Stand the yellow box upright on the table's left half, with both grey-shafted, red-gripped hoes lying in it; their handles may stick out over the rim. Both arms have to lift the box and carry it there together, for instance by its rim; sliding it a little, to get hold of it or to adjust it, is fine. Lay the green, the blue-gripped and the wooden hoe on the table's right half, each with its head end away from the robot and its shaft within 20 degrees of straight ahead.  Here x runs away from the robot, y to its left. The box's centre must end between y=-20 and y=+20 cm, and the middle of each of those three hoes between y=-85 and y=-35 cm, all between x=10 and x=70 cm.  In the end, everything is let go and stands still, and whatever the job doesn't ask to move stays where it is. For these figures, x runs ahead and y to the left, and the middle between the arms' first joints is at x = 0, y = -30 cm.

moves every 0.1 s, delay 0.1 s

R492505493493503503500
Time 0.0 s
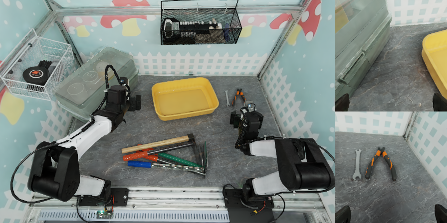C555 R599682375535535587593478471094 L452665385503553585600503495094

R484510486485507505500
R475503482482512509500
R473493481483517511500
R473491477483521512500
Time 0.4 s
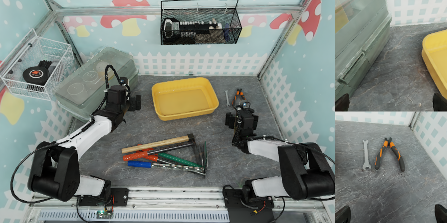C555 R589681374534547581594481471094 L452665385503553585600503495094

R473495471482524512500
R478500470481525512493
R483503471482525512493
R487507472481525511489
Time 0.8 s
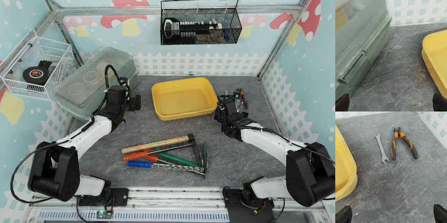C555 R575676371537563568591492459088 L452665385503553585600503495094

R485506472482525511492
R479503474483524512488
R476503474483523513492
R474504473483522514489
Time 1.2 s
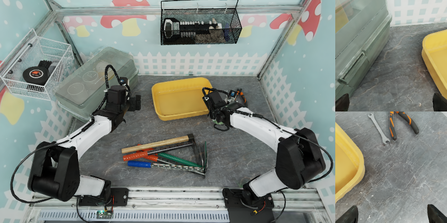C555 R566676368539577551582497442074 L452665385503553585600503495094

R473505472482521514492
R471505472482520514489
R470504472482520514492
R470504473481520514489
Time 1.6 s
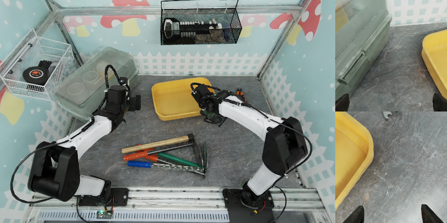C555 R556677366532587537572503431062 L452665385503553585600503495094

R470503473481520514492
R471503474480519514489
R471503473480519514492
R470504473480518514490
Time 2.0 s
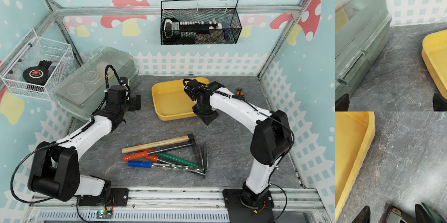C555 R544677363521596520559505419048 L452665385503553585600503495094

R468504472479518514494
R460505471479518514500
R453505470479518514500
R451506470479517514500
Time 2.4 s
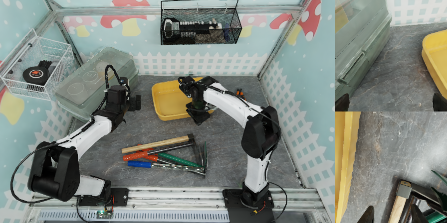C555 R530679359502600503544501410040 L452665385503553585600503495094

R453506470479518514500
R462506473480517512500
R467504475481516510500
R479502481486511506500
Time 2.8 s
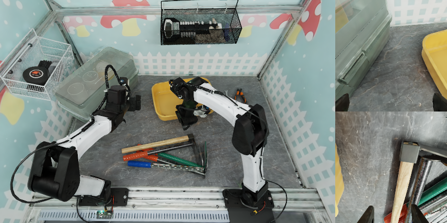C555 R517681354488599490532494406040 L452665385503553585600503495094

R489500486490507503500
R497500489493504500500
R500500492495503499500
R502500493495502498500
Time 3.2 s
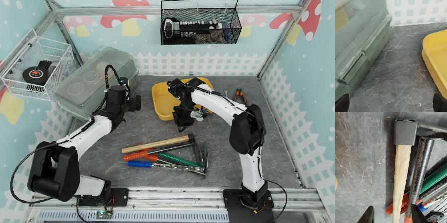C555 R513681352482597485527490404040 L452665385503553585600503495094

R502500493495502498500
R503500493496501497500
R504501493497501497500
R503501495498500498500
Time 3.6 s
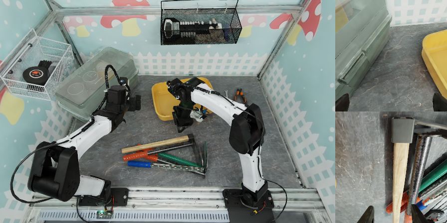C555 R513681351482597483525487404040 L452665385503553585600503495094

R502501497
R502501498
hold
hold
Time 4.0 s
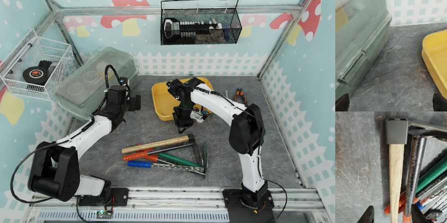C555 R513681350483597482525486404040 L452665385503553585600503495094

hold
R499517500501499501500
R497533500502499502500
R498541498502499502500
R495536501504499503500
R493527504505499504500
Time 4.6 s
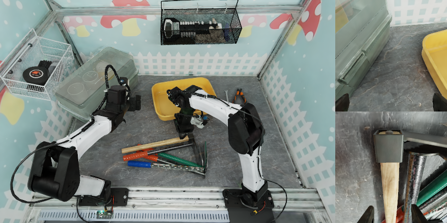C555 R515692347486597478525482405040 L452665385503553585600503495094

R493523505505500505500
R495522503504500503500
R497523501502500502500
R496515502502500502500
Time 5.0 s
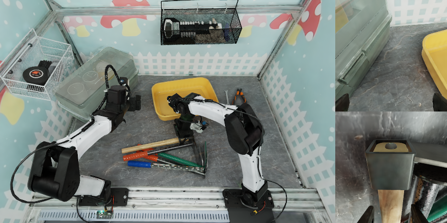C555 R515701346485597479526484405040 L452665385503553585600503495094

R496510504502500502500
R497505504
R497503503
R498503502
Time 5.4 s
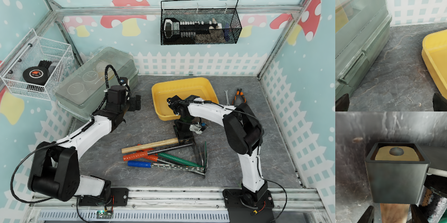C555 R515702346485597480526485405040 L452665385503553585600503495094

R499503501
R499503501
hold
hold
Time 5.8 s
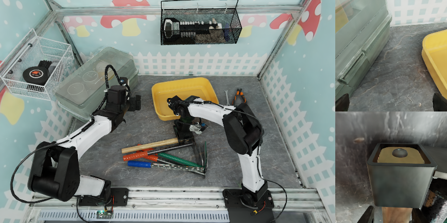C555 R514703347484597481526486405040 L452665385503553585600503495094

hold
hold
hold
R501500499500501500460
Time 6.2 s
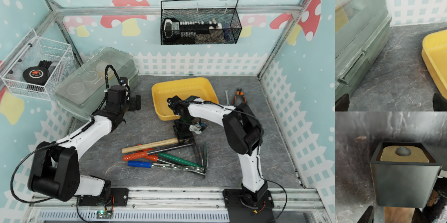C555 R514703347484597481526486405040 L452665385503553585600503495094

R501500498499500500460
R502494502500500500477
R504489504500500499477
R506478503499500498477
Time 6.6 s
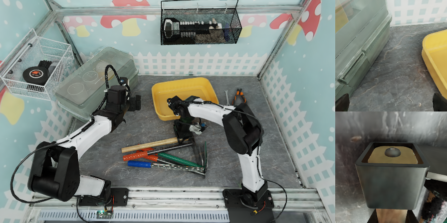C555 R514703346484597480526485405024 L452665385503553585600503495094

R506466501
R507445500498500498490
R508428498
R508415498
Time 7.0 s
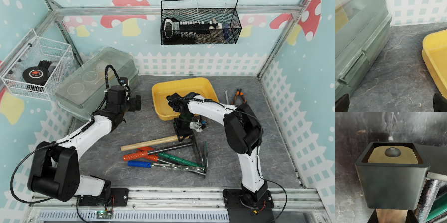C555 R514694347486597479526483405024 L452665385503553585600503495094

R508408497
R516420499503494502490
R525436501505488503490
R538463502506481501490
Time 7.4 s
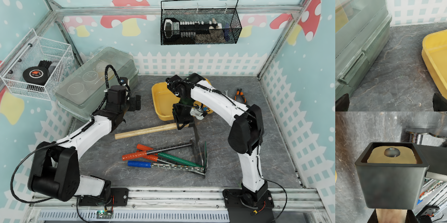C555 R513675351483597482528488405024 L452665385503553585600503495094

R543471506510476502490 L500501500
R545473509513472503490 L504503491498505501494
R546474509514469503490 L507505482497510502494
R545477511514468501490 L512507471495518503488
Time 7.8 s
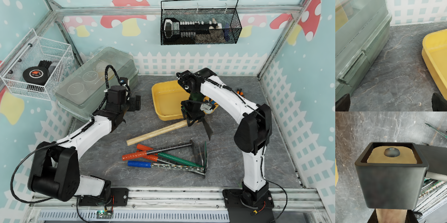C555 R526671354486598483547492412024 L452666384504555584600504493089

R545480512514467500490 L516506464495523503491
R545483513513467498490 L518505461495526503487
R546482513513467497490 L520508460495527503491
R546482514512467496490 L521510459494528503487
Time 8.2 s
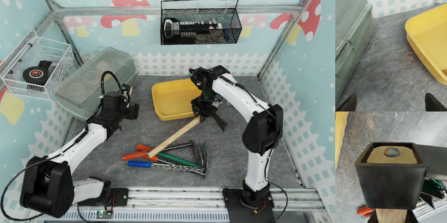C555 R539671358491599487569497428024 L456667373521559578596505471073

R546482514512467495490 L522511458493528503491
R546482514510467494490 L521510457493529503487
R547482513509467493490 L521510456494529503491
R547482513507466492490 L520510456494529503486
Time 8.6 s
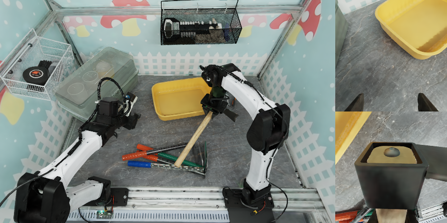C555 R552671363498599490586497449024 L462669361538563567585505447056

R548483512506466492490 L520511456493529503491
R548483512504466491490 L519510458493529503487
R549484512503467491490 L518509459493529502491
R547487514500467491490 L519506457494529502490
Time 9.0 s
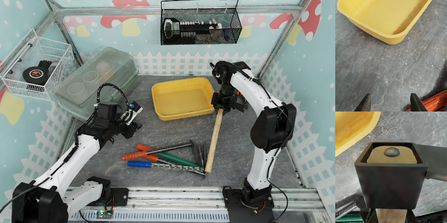C555 R565671366506599492597492475024 L467673350551569551568503427039

R544490516498466491490 L521503454495529501494
R541502519498469492490 L524501449496530501500
R540513520498471493490 L527501445497530500500
R534531518501478495490 L525501450497528500500
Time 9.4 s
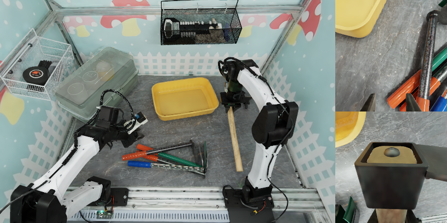C555 R576674371512599490599488502024 L472675337560573532546501411034

R529548517503483496490 L520502457497524500500
R522553509502488496490 L512504470497516500500
R517547508503490497490 L507502481498510499500
R512524512505493497490 L503501488498505498500
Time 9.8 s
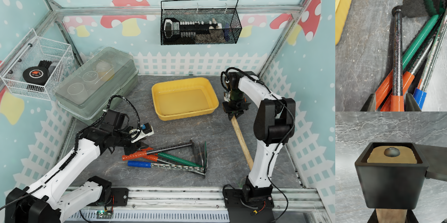C555 R583693369515598485598487514024 L477675328564574521530501404034

R510506515507495497490 L503500491498504498500
R508493516507496497490 L502500491498503498500
R508490511506497497490 L502499492498503498500
R508489507504497497490 L502499493498502498500
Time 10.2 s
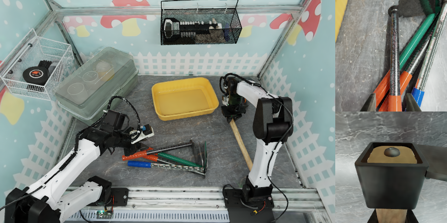C555 R583697371515598487598487516024 L477675328565574519528501404034

R508489506504498497490 L502500495
R507490506503498497490 L501500498
R505490505503499498490
R503490505503499499490
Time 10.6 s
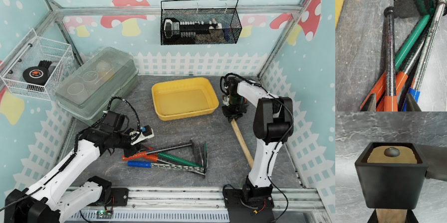C555 R585697371517598488597485518024 L477675326566573517527499404034

R501491504503500500490
R500492503
R499494501
R499495501
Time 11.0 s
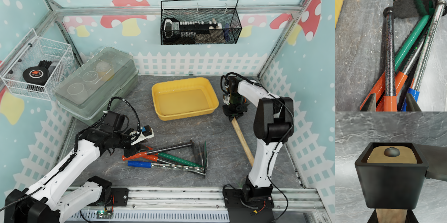C555 R585695372518598490597484518024 L477675326566573517526498404034

R499497500
hold
hold
hold
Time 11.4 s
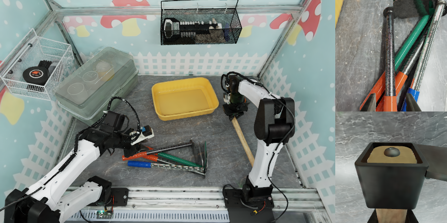C555 R585694373518598491597484518024 L477675326566573517526498404034

R499510501
R499520503501500500490
R499526502
R499532500
R500532497
R499532497497500500490
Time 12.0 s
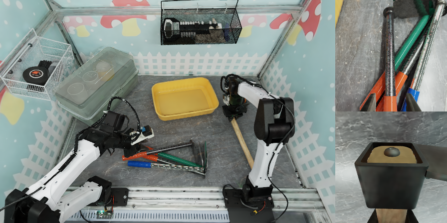C555 R585698373518598493597484518024 L477675326566573517526498404034

R499527497
R499524497497500500490
R499522496496500500490
R500521494496500500490
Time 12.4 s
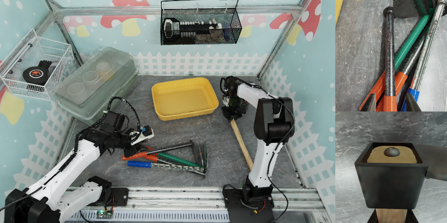C555 R585700374518598495597483518024 L477675326566573517526498404034

R500520493495500500519
R500520491494500500519
R498503489493500500516 L501498502502500500500
R495488487492500500500 L501497504503500499500
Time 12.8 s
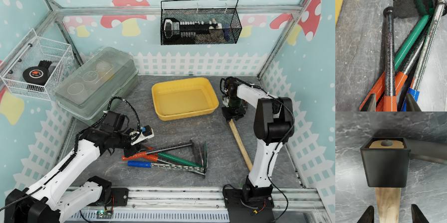C555 R586701373518598494597483518041 L477675326566573517526498404034

R496470486493500500500 L512506509504500499500
R499456488494501500500 L522516513505500498500
R504444487495501501500 L530532512503499499500
R508436486495501501500 L532541513502497499500
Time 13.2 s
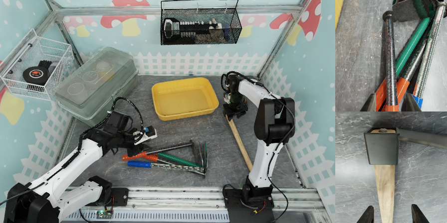C555 R586691373519598492597483518041 L482678327567572516523500403034

R516437488496500501500 L525536513502496499500
R525442488496500501500 L518527514503495498500
R536460488502498505500 L512518514504495498500
R544474489508496509500 L509517511504496498500
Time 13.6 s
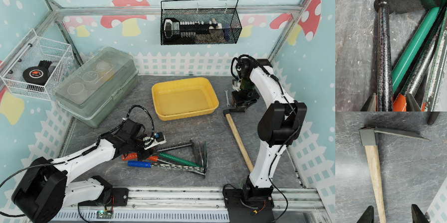C555 R592670375518598496597482515041 L489692328566574514523498403034

R552491486511495513500 L506521507502497499500
R554501490515493516500 L503524503501497500500
R545510494514491516500 L502517502
R536514498513490516500 L502508502
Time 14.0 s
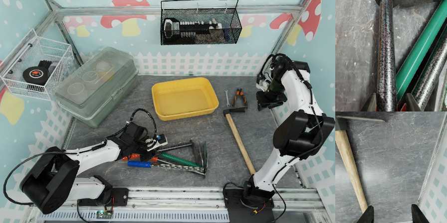C555 R613663366511599505599489510041 L490699328566574515525498403034

R515512506510489513500 L501501504
R499508510507490509500 L500502502
R488506512505491507500 L499504500
R488506509504494506500 L498504499
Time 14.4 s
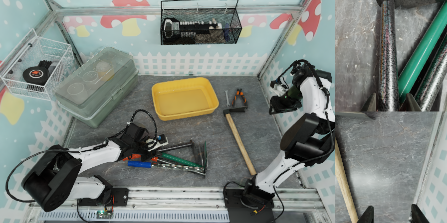C555 R622665364502599513599496514041 L491699330566573517525500403034

R489506508503495505500 L498504498
R490506507502496505500 L499502499
R492505505501497504500
R495504503501498503500
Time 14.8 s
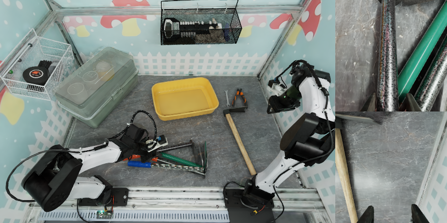C555 R620665366499599515598499517041 L490700329566573518527500404034

R498504501
R499503500
hold
hold
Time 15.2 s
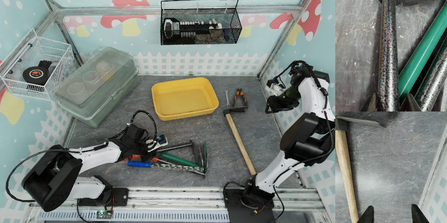C555 R619666366497599516598500518041 L490700329566573518527500404034

hold
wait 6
L500500500499500500466
L500501499499500500466
L500499502499500501480
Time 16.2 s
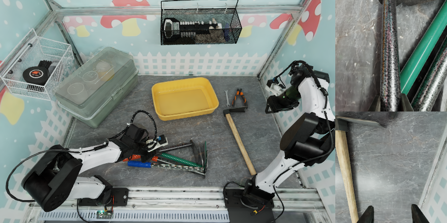C555 R619666366497599516598500518041 L491699329566573518526500404021

L500497505498500501479
L500491506497500502479
L500485506497500502490
L499470504497500502490
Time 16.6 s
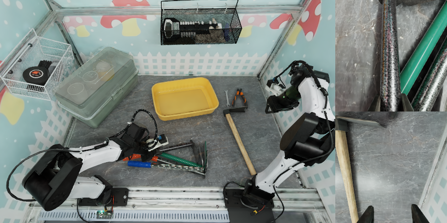C555 R619666366497599516598500518041 L491698329564575516526498404022

L498456503498500501490
L499437503
L503421505502501497490
L508418520504501495490
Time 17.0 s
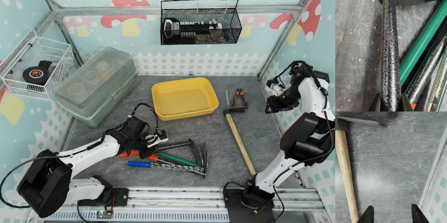C555 R619666366497599516598500518041 L489689329560579513528495404022

L509422532505500495490
L509446549504497497490
L510467561502496498490
L509482567501496499490
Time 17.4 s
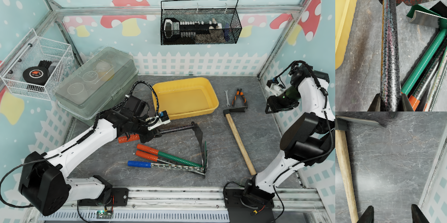C555 R619666366497599516598500518041 L491670341560578517532497405022

L509485570502496499490
L510480572504496499490
L511476573505496498490
L510476573505495498490
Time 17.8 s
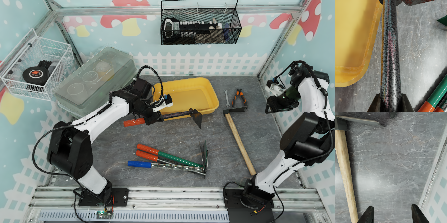C555 R619666366497599516598500518041 L493672362553583517539494408022

L508478572504495499490
L507482572504494500490
L507485573504494500490
L506499567504494499490
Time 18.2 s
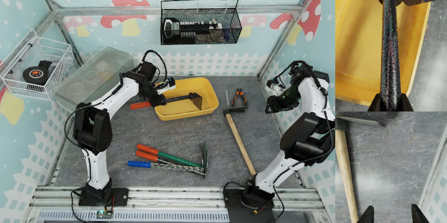C555 R619666366497599516598500518041 L496671385549585521545496411022

L504512562504495498490
L500523546503496498490
L499527535502497498490
L500509524504498496490
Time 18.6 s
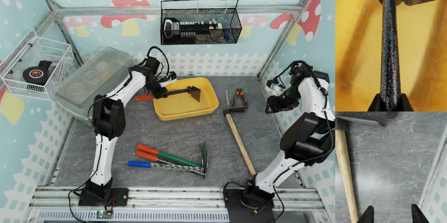C555 R619666366497599516598500518041 L496684401543588521550496414022

L504490521507499494490
L507475519510500493490
L506475517509500493490
L506476516509500494490
